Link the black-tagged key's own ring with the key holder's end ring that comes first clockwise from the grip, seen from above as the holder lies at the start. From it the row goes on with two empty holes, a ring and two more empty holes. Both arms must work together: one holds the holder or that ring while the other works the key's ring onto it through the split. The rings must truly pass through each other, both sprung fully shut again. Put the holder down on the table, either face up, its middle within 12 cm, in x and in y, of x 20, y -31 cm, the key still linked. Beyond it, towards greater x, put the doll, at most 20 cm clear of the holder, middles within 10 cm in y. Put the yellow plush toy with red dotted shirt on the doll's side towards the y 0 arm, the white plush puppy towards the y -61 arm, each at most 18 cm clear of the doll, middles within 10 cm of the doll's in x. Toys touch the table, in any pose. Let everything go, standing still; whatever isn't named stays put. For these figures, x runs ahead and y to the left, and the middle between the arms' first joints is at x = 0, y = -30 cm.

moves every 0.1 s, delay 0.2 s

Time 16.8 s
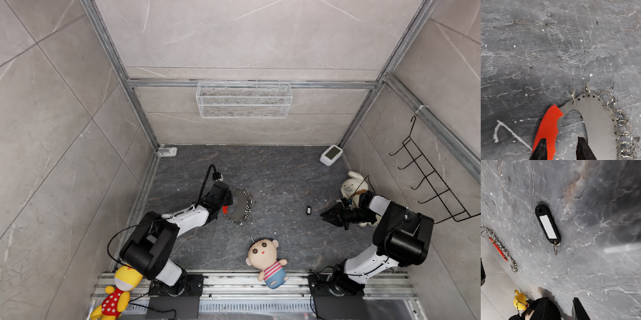C551 R593709341432569524548567443016 L483704369519569569596473500024

hold
hold
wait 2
R494506506500499500500 L508508506
R489511511 L515515511500499500500
R489512511 L515515511
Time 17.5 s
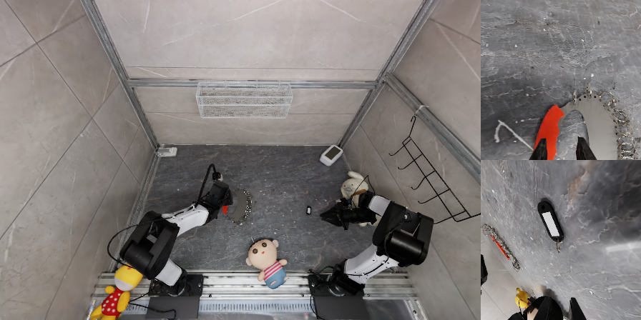C551 R591709342431569523549567444015 L483706370518571568596474501024

R491514511 L514511512503498499500
R493513510500502500500 L513504513505498499500
R493513510 L513503516505498499500
R495511509 L510502513505499499500
R497510508 L507501511504499499500
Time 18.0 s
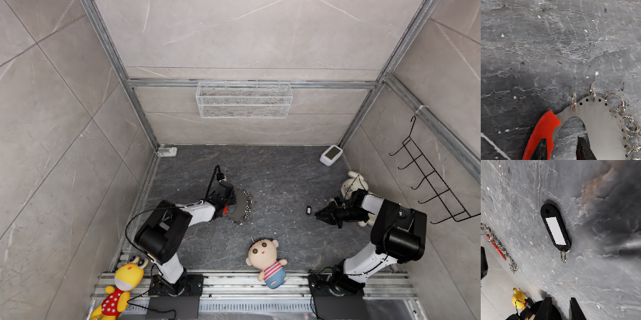C551 R587713344431569521550567445015 L487713374518572567597474503024

R497509507 L505501510504499500500
R496509506 L505501510504499500500
R496509506 L504502510503499500500
R496509506 L503502509503499500500
R497509506 L503502510503499500500
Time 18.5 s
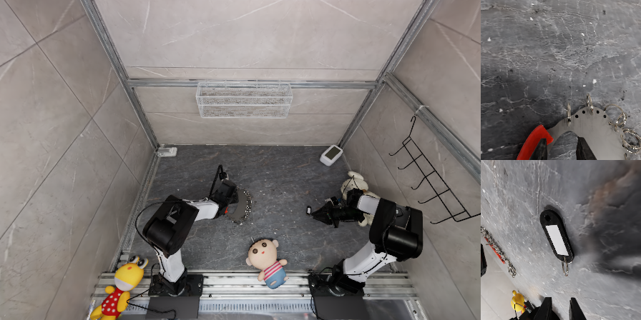C551 R585715345431569522550567445015 L489716377518572567596474503024

R498508505 L503500507503500500500
R500506505 L503498505503500500500
R501505504 L502497503503500500500
R501504503 L502496503503500500500
R501504503 L502497503
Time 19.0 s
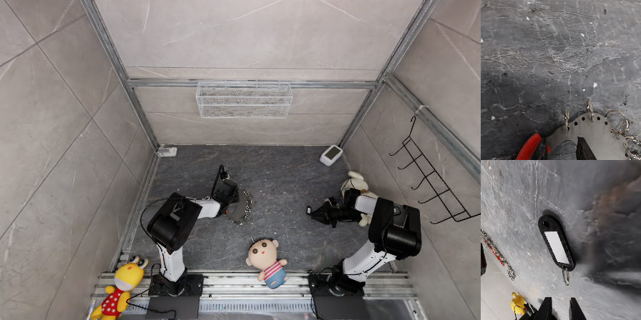C551 R584716346431569522550567445015 L489717378518571568596474503024

R500504502 L501497503
R500503502 L501498502
R500502501
hold
hold
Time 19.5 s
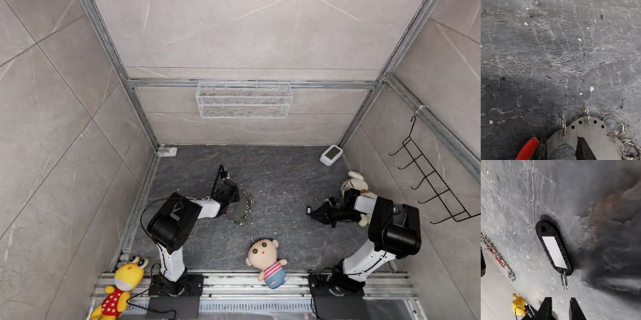C551 R584717346431569523549567444015 L490716379518570569596473502024

hold
L499501499
hold
L500502499
L500501499
L500501499
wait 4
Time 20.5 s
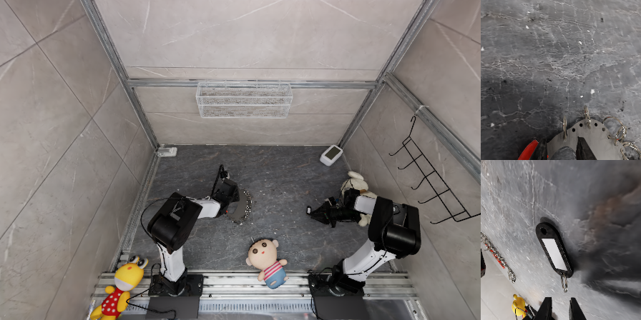C551 R584717347431569523549567444015 L489716379518569570596473502024

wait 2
R499501500 L500503500
R498503501 L501505502
R497504501 L502506503
R497505503 L503506505
R497504504 L505502508
R497504505 L506500509502501498500
R499503504 L505498508503501498500
R500502504 L504497506502501498500
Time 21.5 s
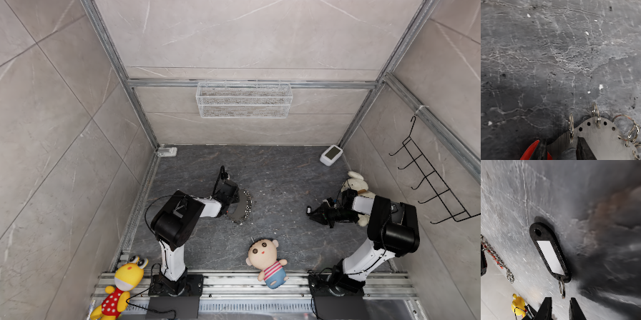C551 R582719346431569522549567444015 L489719380516571568597475503024

R501500503 L504497504
R501500503 L504497503
R501500502 L505497503
R501499502 L505497503
L504497503
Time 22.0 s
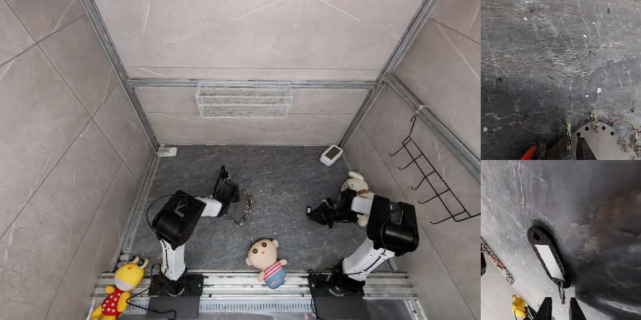C551 R582720347431569522549567444015 L490719380517571569597475502024

L503497502
L503498502
L502499501
hold
hold
hold
